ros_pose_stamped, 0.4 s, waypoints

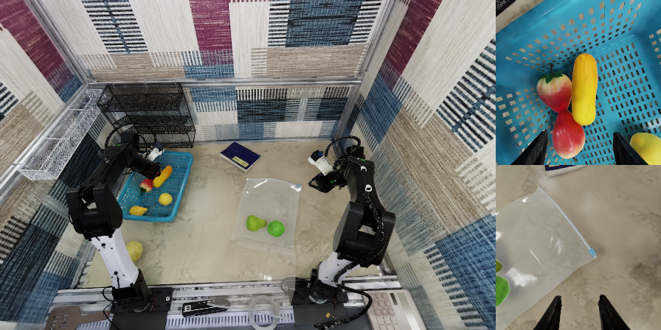R 363 -345 156, 42 44 -79, 60 -79 -13, 36. L 484 348 115, 36 -3 -93, -51 -85 -16, 62. Camera -110 -75 883, 62 -1 -79, -4 -100 -2
right_pose: {position: {x: 0.3632, y: -0.3451, z: 0.1561}, orientation: {x: -0.904, y: -0.280, z: -0.280, w: 0.159}}
right_gripper: {position: 0.0359}
left_pose: {position: {x: 0.4842, y: 0.3475, z: 0.1154}, orientation: {x: -0.944, y: 0.275, z: -0.180, w: 0.034}}
left_gripper: {position: 0.0621}

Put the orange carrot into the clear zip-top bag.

right_pose: {position: {x: 0.3634, y: -0.3451, z: 0.1558}, orientation: {x: -0.904, y: -0.281, z: -0.280, w: 0.158}}
right_gripper: {position: 0.0361}
left_pose: {position: {x: 0.4831, y: 0.3498, z: 0.0546}, orientation: {x: -0.929, y: 0.320, z: -0.183, w: 0.027}}
left_gripper: {position: 0.0608}
